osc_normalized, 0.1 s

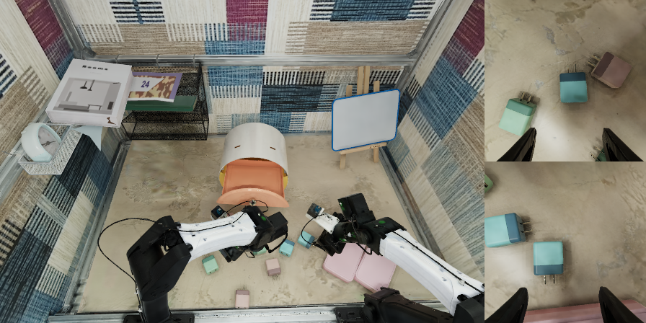R 236 -194 76, 36 35 -87, 77 -63 7, 73. L 220 102 81, 36 37 -85, 69 -72 -2, 66. Camera -117 74 885, 63 -2 -77, -3 -100 0

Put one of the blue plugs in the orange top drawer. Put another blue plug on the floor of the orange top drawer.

[0.002, 0.000, -0.008, 0.001, 0.006, 0.000, -0.65, 0.006, 0.005, -0.014, -0.001, -0.001, 0.005, -0.50]
